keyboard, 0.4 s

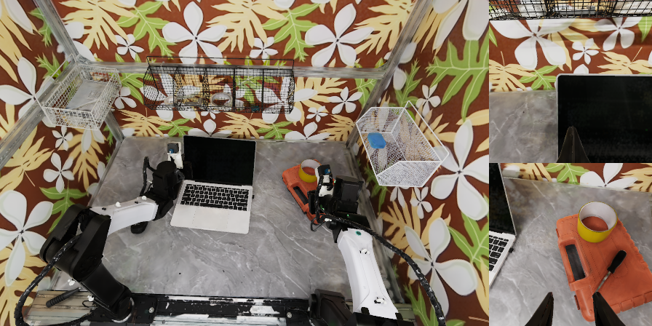R 241 701 415, -11 65 75, 99 1 14, 40. L -229 698 571, 5 21 98, 100 1 -5, 0. Camera 888, 0 79 61, 100 0 0

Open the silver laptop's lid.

L> a37 r11 s24 k3 q1
